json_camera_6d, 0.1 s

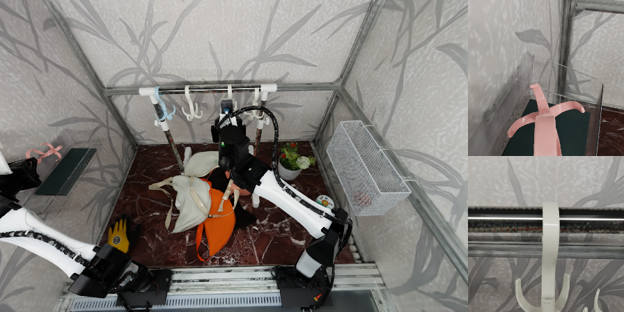R -17 -133 625, -1 -81 58, 100 -3 -2, 34. L -586 18 548, -26 -55 80, 96 -23 16, 9. Camera 897, -1 -65 -76
{"right": {"position": [-0.017, -0.133, 0.625], "rotation": [-0.032, -0.579, -0.814, 0.999, -0.031, -0.018], "gripper": 0.034}, "left": {"position": [-0.586, 0.018, 0.548], "rotation": [-0.093, -0.806, -0.584, 0.961, -0.226, 0.159], "gripper": 0.009}}

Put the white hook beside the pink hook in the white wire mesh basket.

{"right": {"position": [-0.017, -0.136, 0.625], "rotation": [-0.028, -0.579, -0.815, 0.999, -0.032, -0.011], "gripper": 0.034}, "left": {"position": [-0.586, 0.019, 0.551], "rotation": [-0.095, -0.806, -0.585, 0.962, -0.225, 0.155], "gripper": 0.000}}
